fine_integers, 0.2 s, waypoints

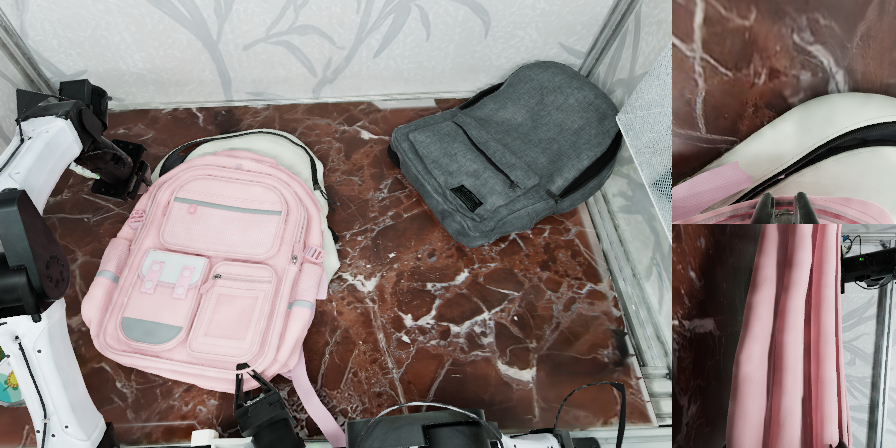R 138 115 65, 89 44 -13, 11 7 99, 41. L 494 332 61, 20 -14 -97, 93 -30 24, 11. Camera -7 -26 789, 48 0 -87, -4 -100 -2
13771,11531,6527,10144,16562,14506,4105,49430,33206,6146,23538,17016,1189,1075

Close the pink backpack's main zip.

14381,11308,6511,10304,16392,14427,55,44996,34163,6221,23150,18904,206,700
